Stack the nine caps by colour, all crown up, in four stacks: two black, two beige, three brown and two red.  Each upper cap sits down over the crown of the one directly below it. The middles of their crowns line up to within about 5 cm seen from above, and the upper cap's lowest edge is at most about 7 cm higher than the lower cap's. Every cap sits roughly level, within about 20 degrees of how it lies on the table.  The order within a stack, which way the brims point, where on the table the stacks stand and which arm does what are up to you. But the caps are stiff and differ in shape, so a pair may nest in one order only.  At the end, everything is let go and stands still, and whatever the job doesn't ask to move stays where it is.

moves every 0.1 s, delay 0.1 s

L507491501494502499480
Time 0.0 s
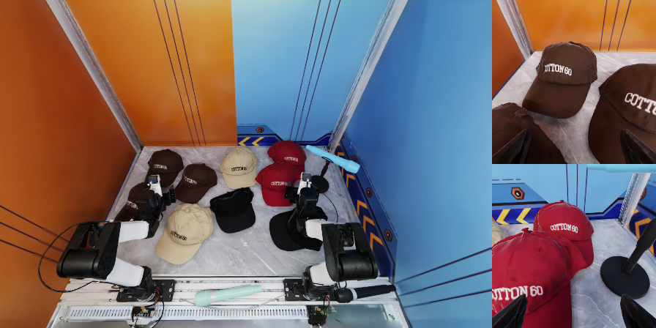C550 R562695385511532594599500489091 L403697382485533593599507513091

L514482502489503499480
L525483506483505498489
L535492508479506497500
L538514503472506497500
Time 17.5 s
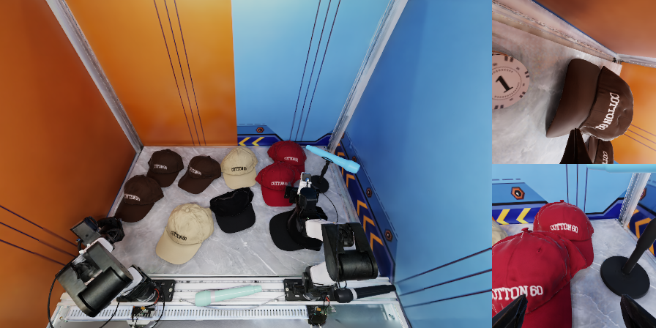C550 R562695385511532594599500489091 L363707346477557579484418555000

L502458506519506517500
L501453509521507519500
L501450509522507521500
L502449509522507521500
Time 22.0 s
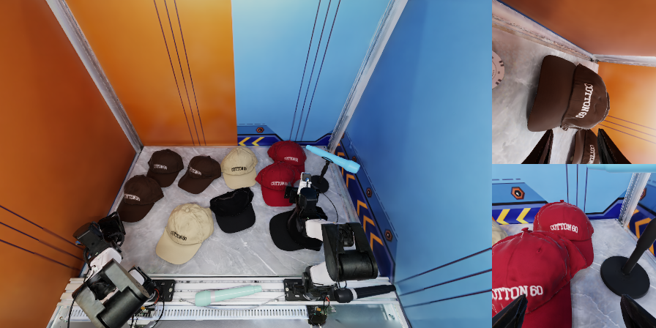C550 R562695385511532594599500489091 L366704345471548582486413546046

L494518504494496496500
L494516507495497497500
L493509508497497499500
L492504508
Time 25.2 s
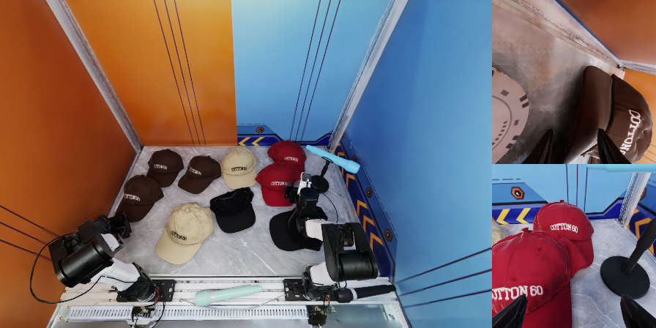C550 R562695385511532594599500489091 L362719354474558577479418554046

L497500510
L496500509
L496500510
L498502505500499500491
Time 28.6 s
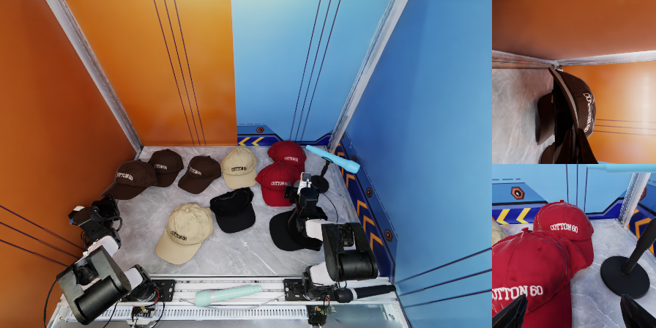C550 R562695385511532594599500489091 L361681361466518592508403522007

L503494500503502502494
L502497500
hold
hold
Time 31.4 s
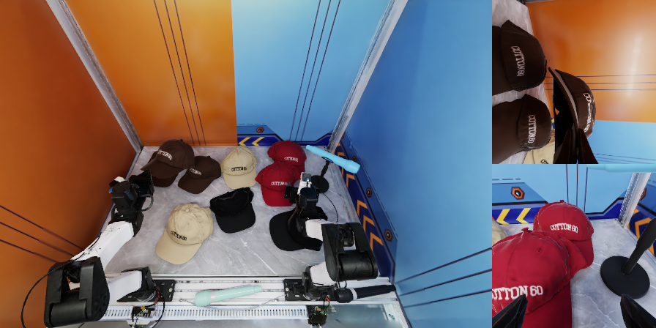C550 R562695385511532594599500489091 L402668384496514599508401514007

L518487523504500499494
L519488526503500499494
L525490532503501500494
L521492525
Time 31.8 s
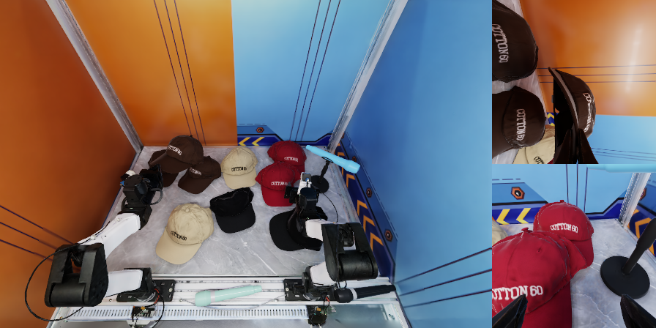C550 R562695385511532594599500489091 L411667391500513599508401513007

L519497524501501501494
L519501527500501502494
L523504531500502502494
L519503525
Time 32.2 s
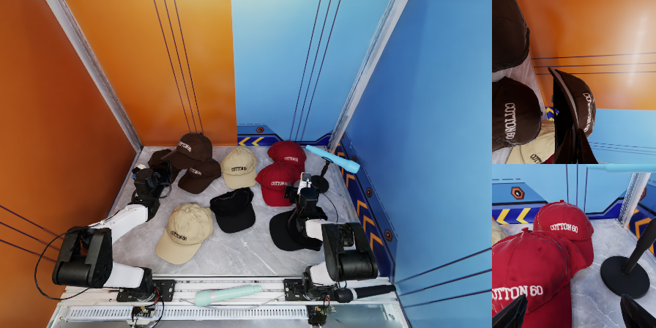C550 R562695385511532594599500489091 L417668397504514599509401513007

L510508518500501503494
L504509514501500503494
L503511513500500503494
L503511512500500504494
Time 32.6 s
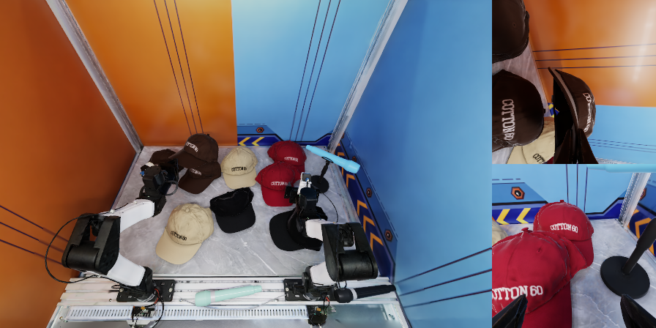C550 R562695385511532594599500489091 L422674402507516598510402515007

L503508510501500504494
L504505509501500504494
L504505508501500503494
L504506508501500503494
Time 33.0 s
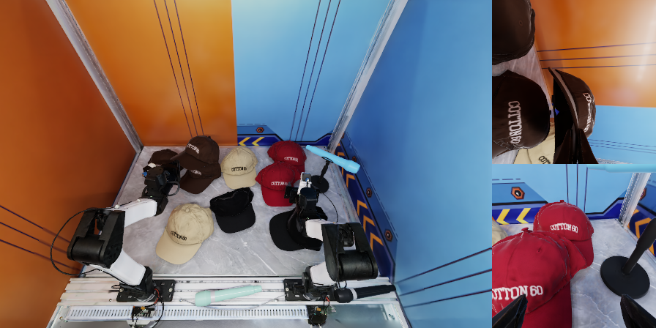C550 R562695385511532594599500489091 L422676403508517598511402516007

L503508508500500503494
L503509508500500503494
L502506507500500503494
L502503506500500503494
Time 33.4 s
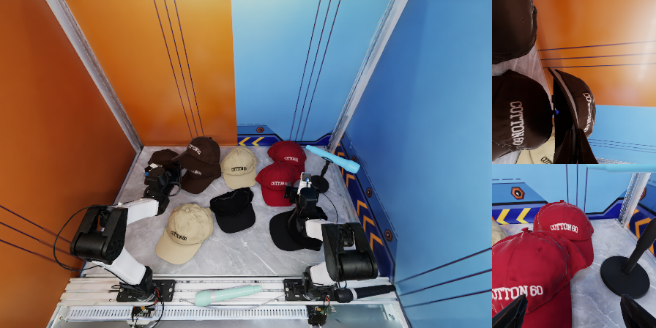C550 R562695385511532594599500489091 L423679404508517598512402516007

L501501505500500503494
L501501505
L501501505
L501501505
L501501505
L501501505
L501500505
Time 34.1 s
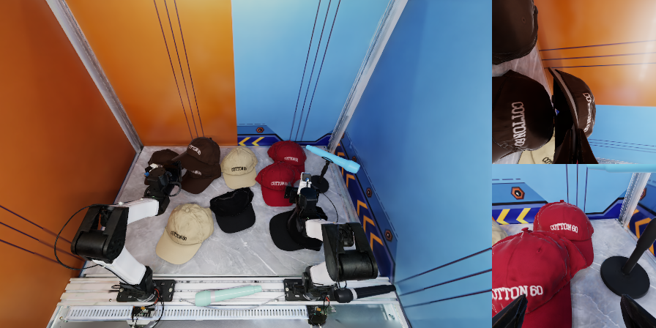C550 R562695385511532594599500489091 L423679404508518598513402516007

L501499504
L501498502
hold
hold
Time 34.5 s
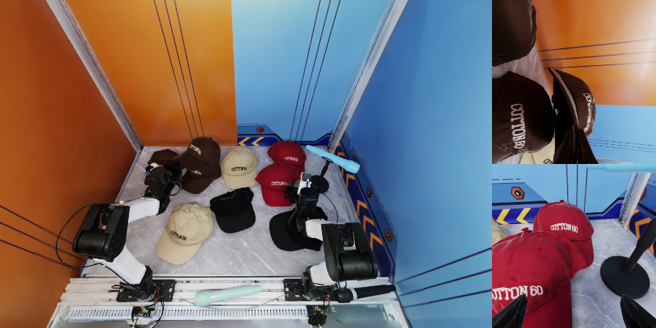C550 R562695385511532594599500489091 L423679405508517598514402516007

hold
hold
hold
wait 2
L500502500
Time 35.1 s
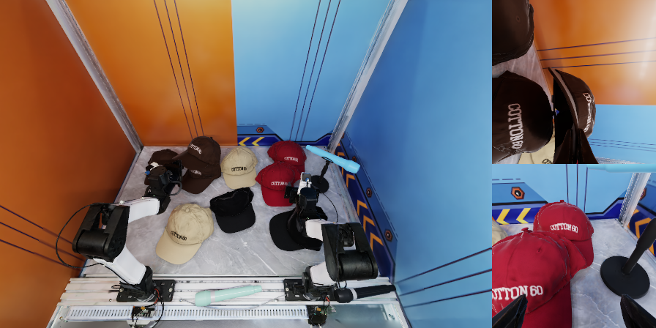C550 R562695385511532594599500489091 L423679405508517598514402516007

L500502500
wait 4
L500515500
L500529500
L500538499
L499539496
L498528494
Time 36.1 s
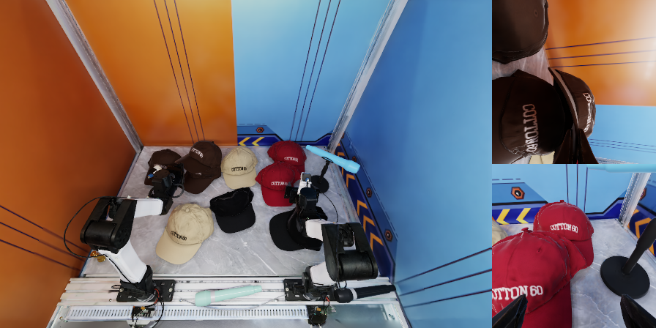C550 R562695385511532594599500489091 L424690406509520598515403518007

L497518494503499500494
L495511491503499500494
L494513488
L492513484
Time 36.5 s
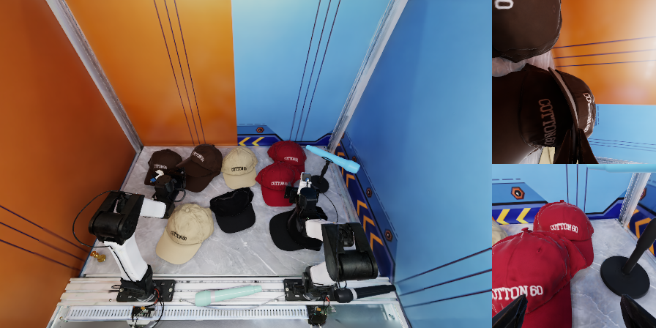C550 R562695385511532594599500489091 L424693405508516598514402515007

L490512482
L492511485499499500540
L493509489498499500539
L494508492498499500526
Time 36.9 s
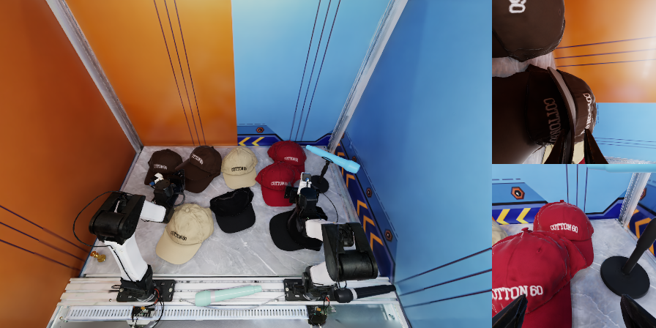C550 R562695385511532594599500489091 L423694402508515599514402514045

L494508493
L494508493
L494509493497499500500
L495511495491499501521
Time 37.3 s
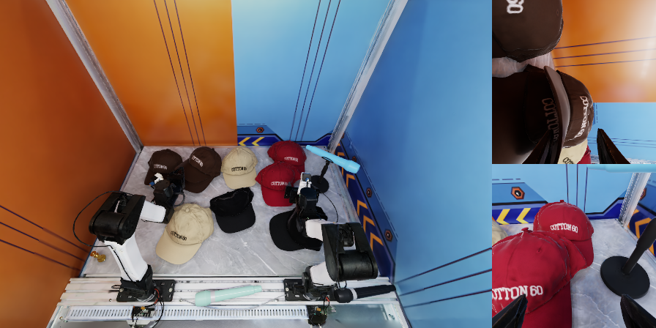C550 R562695385511532594599500489091 L423694402508514599514402513045

L496511496485499501521
L496516497477499502511
L496516498474500502500
L495527495469500502500
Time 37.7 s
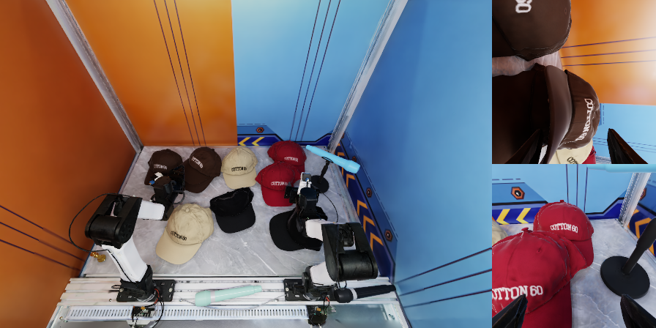C550 R562695385511532594599500489091 L423693404508525596516404524066

L494540489465499502500
L492546484462499503500
L491545480462499502500
L491540478465499502500
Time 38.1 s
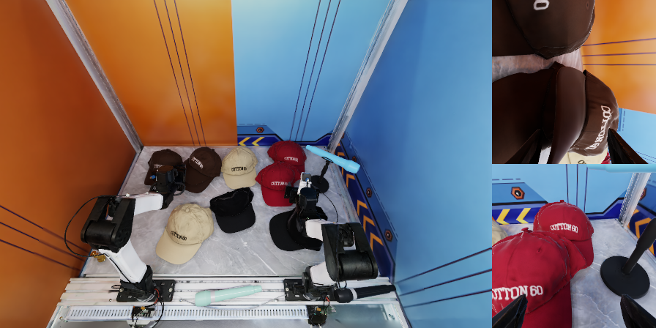C550 R562695385511532594599500489091 L423699405506550586519414548066

L491539476467499501500
L492539474470499501500
L492538475473499501500
L492532470479498500500
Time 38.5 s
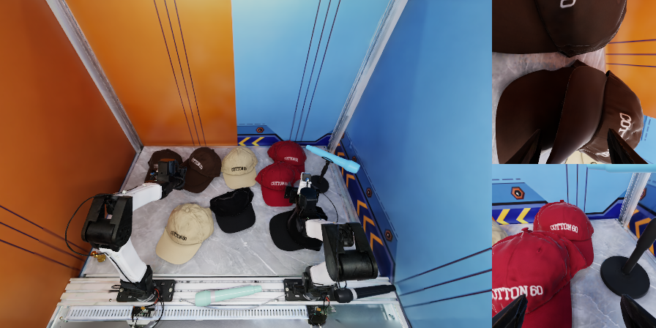C550 R562695385511532594599500489091 L422703404506567574520426565066

L492525466485498500500
L492515465489498499500
L492507465491498499500
L493487470494498499500
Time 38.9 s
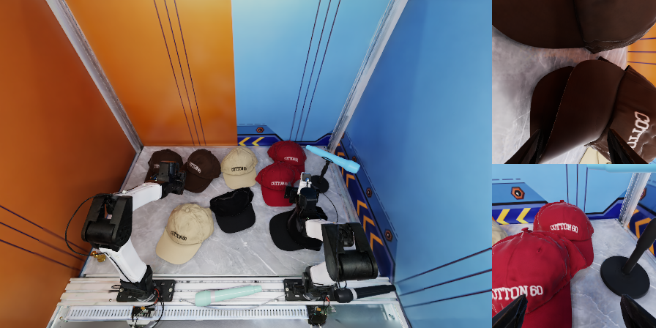C550 R562695385511532594599500489091 L422707398506573568521432571066

L493474474495498499500
L494483477494498499500
L494494481493498499500
L494505484493498499500
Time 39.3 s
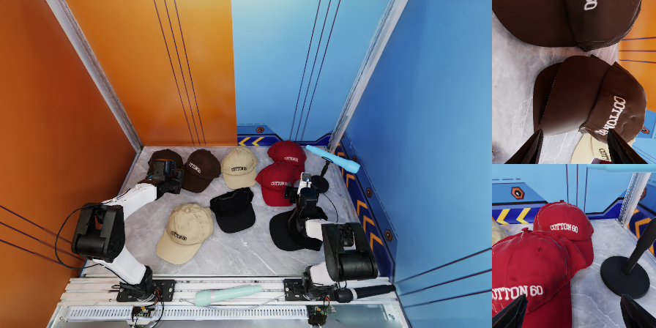C550 R562695385511532594599500489091 L422698395506572570521431569066

L494509485493498499500
L495507487494498499500
L495506487494498499500
L495506488494498499500
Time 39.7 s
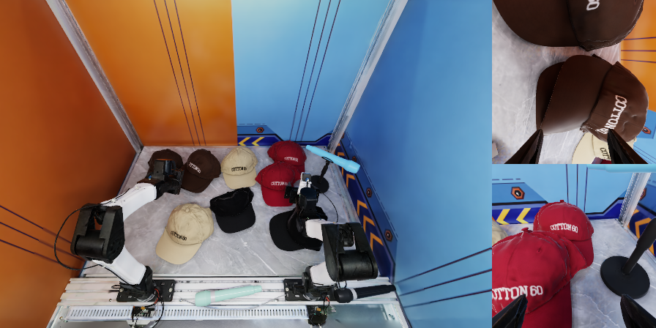C550 R562695385511532594599500489091 L422699394506573568521432571066

L495505488495498499500
L495505489495498499500
L495504489496498499500
L495504489496498499500
L495504489496498499500
L495504489496498499500
L495504489496498499500
L495504490496498499500
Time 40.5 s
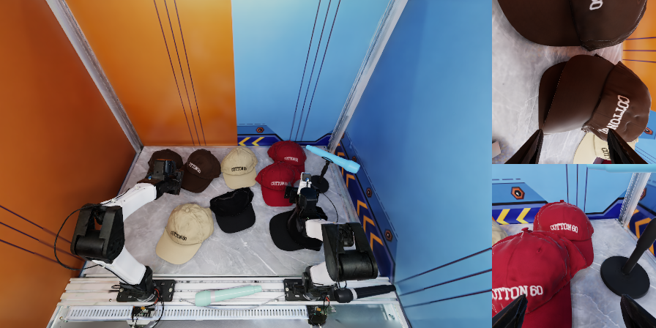C550 R562695385511532594599500489091 L421699393505574567521433572066

L496505491496499499500
L498506493497499499500
L499507494497500499500
L499506495
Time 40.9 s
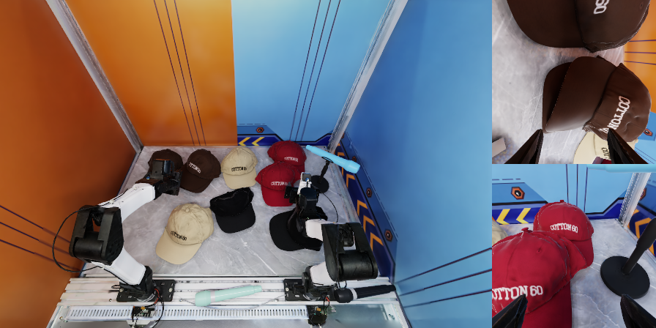C550 R562695385511532594599500489091 L421699392505575566519434573066

L499506495
L499506495
L499506495
L499505496
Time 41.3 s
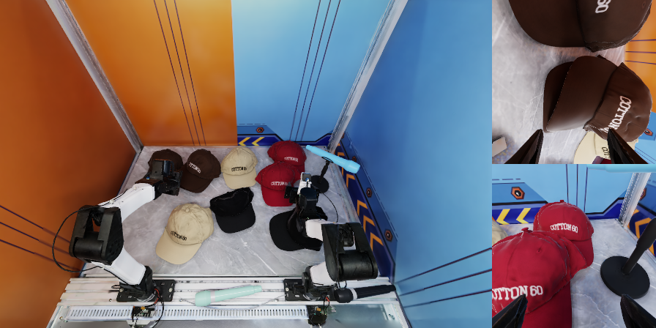C550 R562695385511532594599500489091 L421699392506575566519434573066

L499504497
L500503497
L499503497
L489496497501498499479
L479488497504497498479
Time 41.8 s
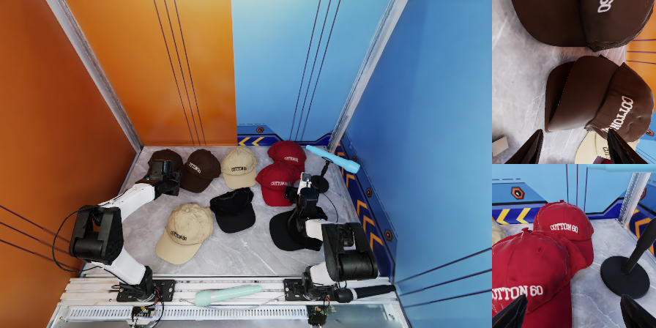C550 R562695385511532594599500489091 L420699392506575566519435573056

L467494497507496497489
L463504499508497497500
L467513501508499498500
L468513504509500498500
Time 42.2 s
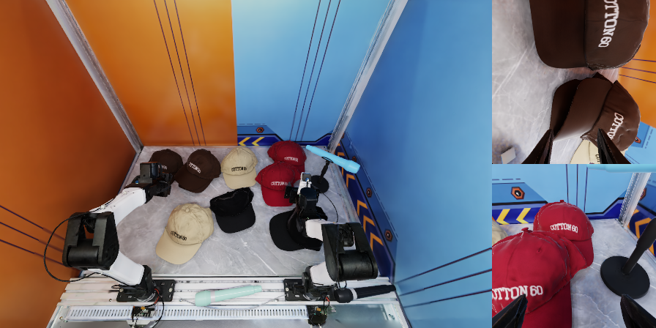C550 R562695385511532594599500489091 L407700389502572569510431571045

L468509507512501498500
L468508508512501498500
L467510507512501498500
L468511507511501498500
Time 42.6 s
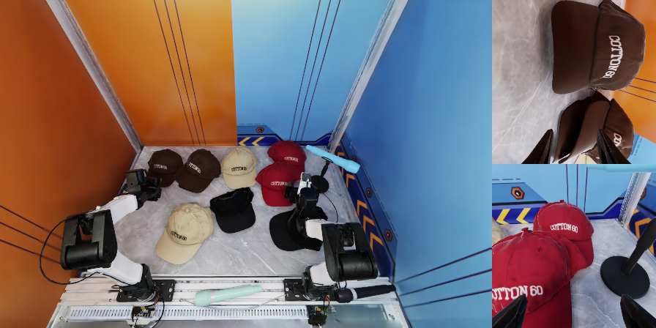C550 R562695385511532594599500489091 L394703389501565576504424565045

L471511506510501498500
L481507507508502499500
L490509510507503500500
L496512512506504501500
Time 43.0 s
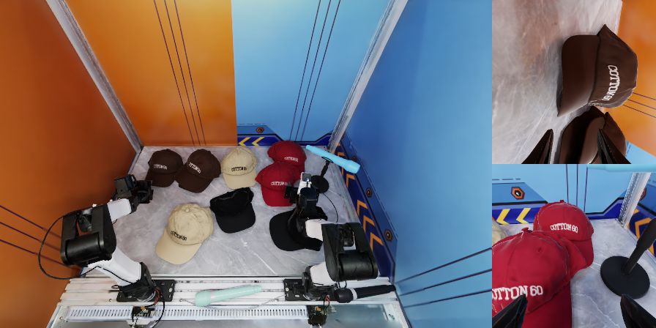C550 R562695385511532594599500489091 L385705390501559580500420559045

L496517512504503501500
L495517510503502501500
L495513509503502501500
L496510508503502501500
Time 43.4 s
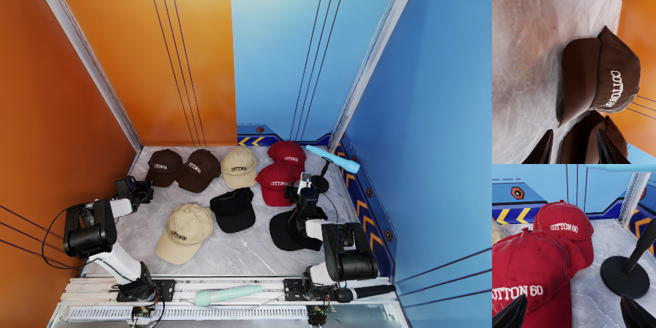C550 R562695385511532594599500489091 L384709392502558582499418558045

L496509508503502501500
L496509508503502501500
L496510508503501501500
L497508508503501501500
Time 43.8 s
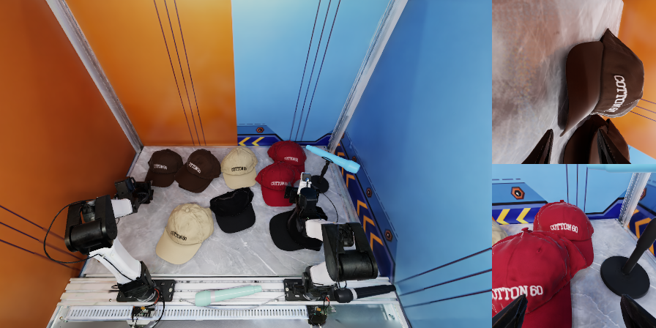C550 R562695385511532594599500489091 L383712393502557582499418557045

L498505507503502501500
L499503505
L499502505
L500503504
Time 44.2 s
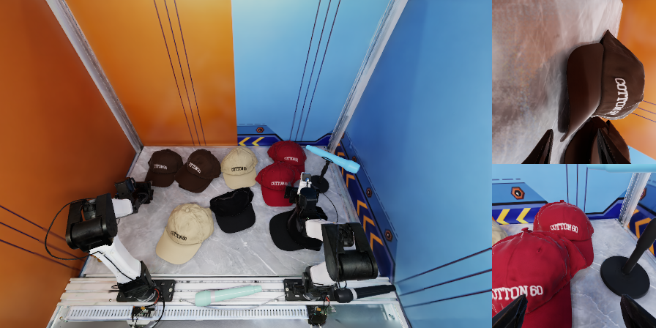C550 R562695385511532594599500489091 L382712394502556583499417556045

L500504504
L500504504
L500504504
L500504503
L500504504
L500503503
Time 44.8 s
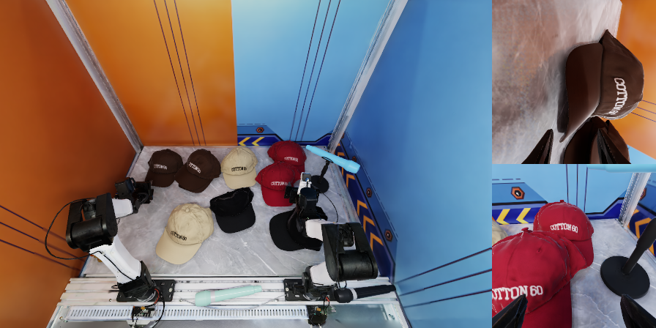C550 R562695385511532594599500489091 L382712394502555583499417555045

L500502503
L500502503
L500502503
L500502503
L500503503
L500502503
L500502502
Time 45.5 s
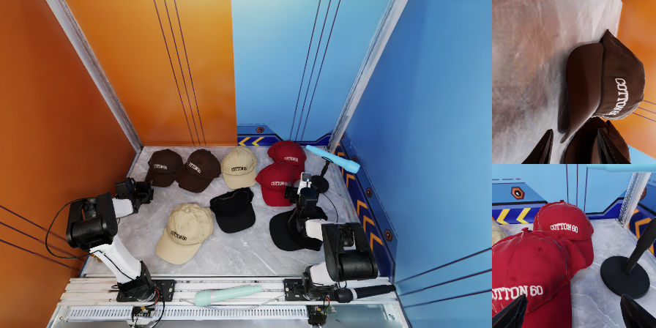C550 R562695385511532594599500489091 L382713394503555583499417555045

L500500502
L500500502
L500500502
L499500502
L500500502
L500500502
L500500502
L500500502
L501505506500500501500
L503509510
L504511513500499500500
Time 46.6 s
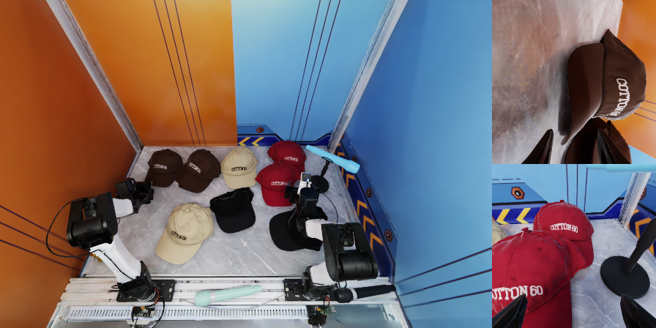C550 R562695385511532594599500489091 L382714395503555583500417555045

L504510514
L504504515
L502500515
L500497514501497500500
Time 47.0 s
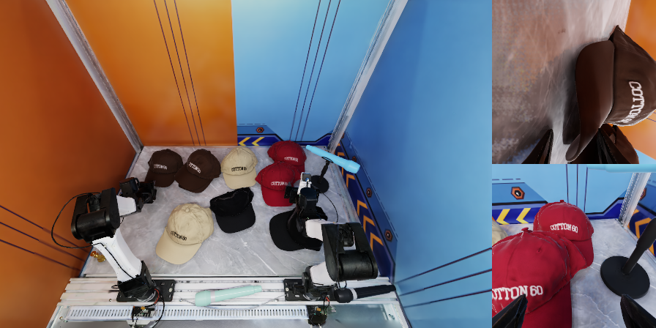C550 R562695385511532594599500489091 L383717398504556583500417556045

L500498514
L501500513
L502503512
L502504511
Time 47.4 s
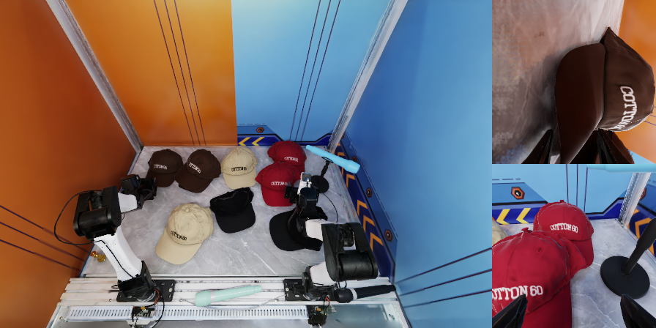C550 R562695385511532594599500489091 L383716403502554584500416554045

L502504510
L502506506498499498491
L502509501498499498491
L503510497498499498485
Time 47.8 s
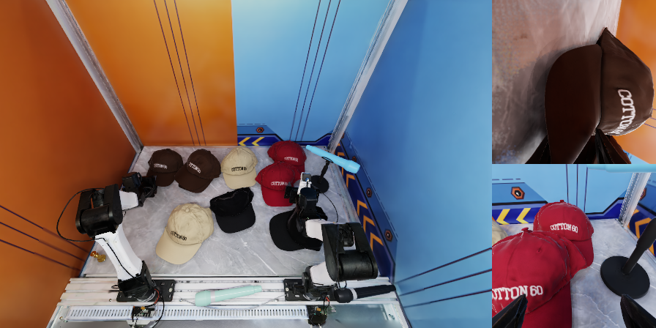C550 R562695385511532594599500489091 L382716405502554584500416554037

L502510496498498499489
L502510494498498499483
L503518489494498497487
L504520485491497497483
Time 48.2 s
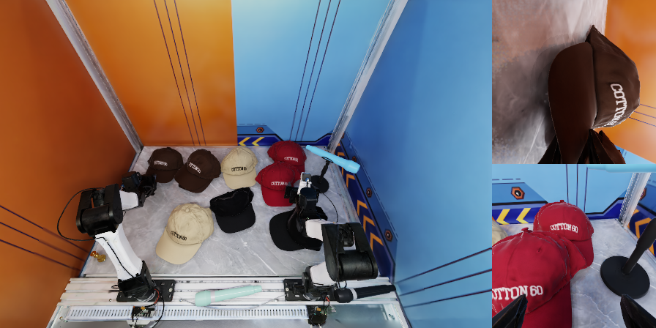C550 R562695385511532594599500489091 L382712408502546589504411546024

L504526481487497495487
L504527478484496494482
L504533475480495492487
L503538474476494490492
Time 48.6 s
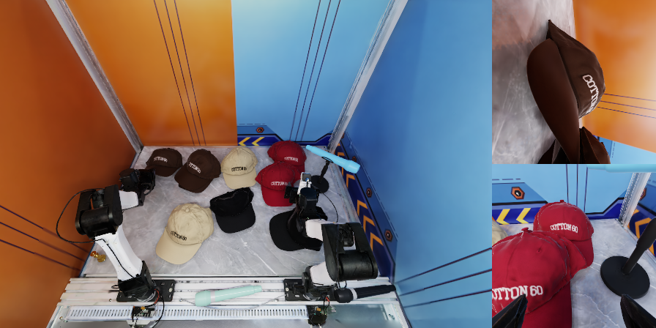C550 R562695385511532594599500489091 L383702411502536593509407536008

L503535475476495490493
L504522478481496492493
L505510480487496493493
L506495483493497495493
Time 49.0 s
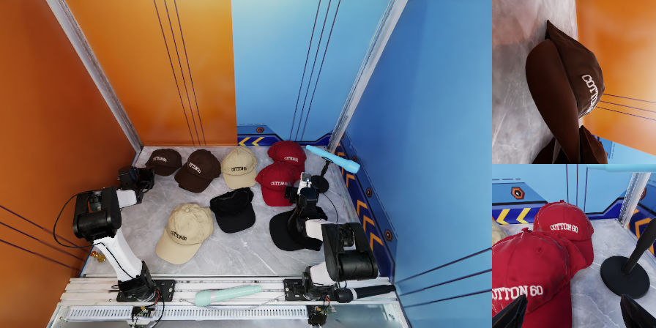C550 R562695385511532594599500489091 L383700409502541591508409540008

L506481487499498497493
L505466492505499499493
L504451498510500502493
L504439502515501504493
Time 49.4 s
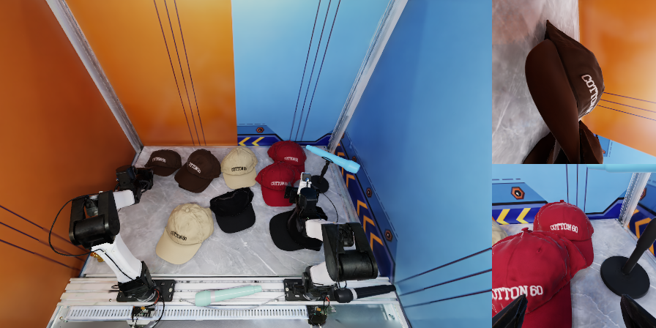C550 R562695385511532594599500489091 L384696407502542591506409541008

L504432504517501505493
L503445504515501504493
L502458505512501503493
L502469504509501502493
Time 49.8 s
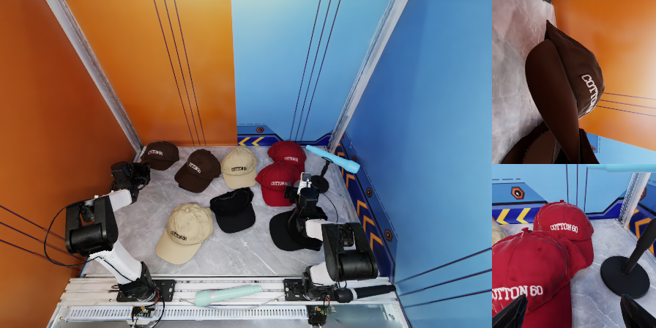C550 R562695385511532594599500489091 L384685407501533594509406533008

L502473503508501502493
L503473503508501502493
L503473503508501502493
L503473503508501502493
L502473503508501502493
L502473503508501502493
L502474503507500502493
L502476503507500502493
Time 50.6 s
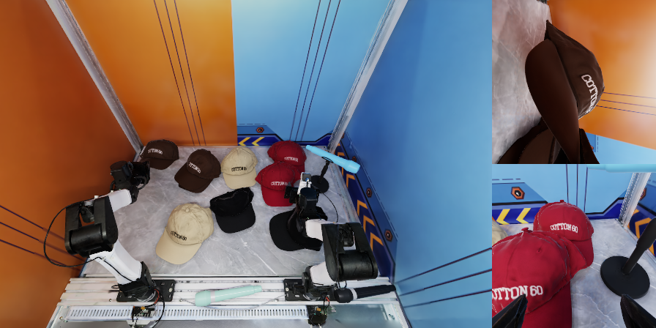C550 R562695385511532594599500489091 L384684407501532595509406532008

L502477503506500501493
L502477503506500501493
L502478503506500501493
L502478502506500501493
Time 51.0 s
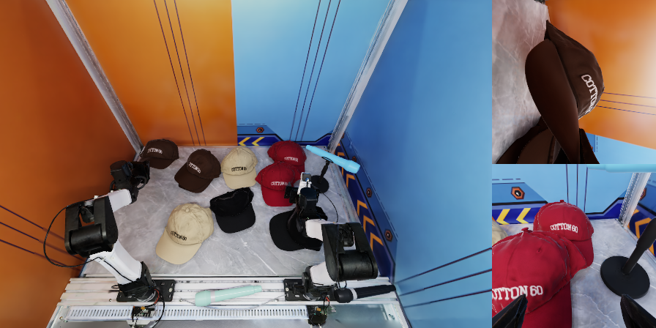C550 R562695385511532594599500489091 L384683408501531595509405531008

L502479502506500501493
L502479502506500501493
L502479502506500501493
L502479502506500501493
L502479502506500501493
L502481502505500501493
L501486502504500501493
